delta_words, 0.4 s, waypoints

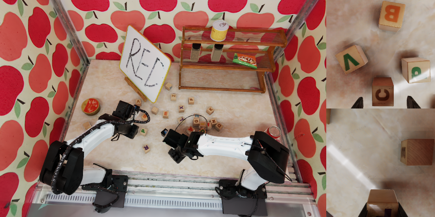R 52 908 294, -20 96 21, 72 0 70, 30. L -168 898 403, 15 94 30, 89 1 -46, 48. Camera 955, -1 86 51, 100 1 0

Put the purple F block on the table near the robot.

R left 13 down 7 away 4 tipaway 2 cw 1 tipleft 2 close 13 L right 0 tipaway 0 close 1
